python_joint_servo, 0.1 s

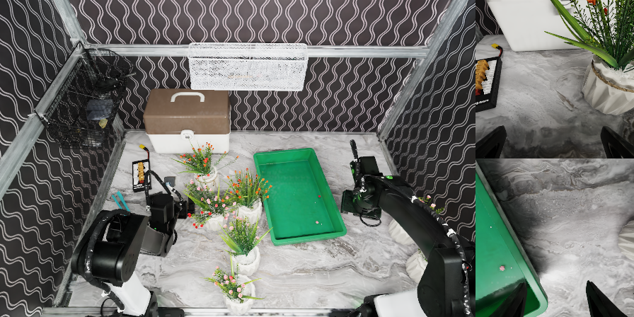R joints 5 82 60 -52 11 19, 301 -313 117, 28 -17 -94, -28 -96 9, 61. L joints -8 96 20 51 -7 -1, 382 274 64, 91 1 -42, -1 -100 -4, 99. Camera -129 61 894, 63 0 -77, 1 -100 1
right.servo_j([0.083, 1.427, 1.044, -0.903, 0.198, 0.334])
right.gripper.move(0.061)
left.servo_j([-0.146, 1.673, 0.351, 0.881, -0.129, -0.020])
left.gripper.move(0.099)

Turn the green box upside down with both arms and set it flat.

right.servo_j([0.033, 1.562, 1.184, -1.069, -0.072, -0.020])
right.gripper.move(0.054)
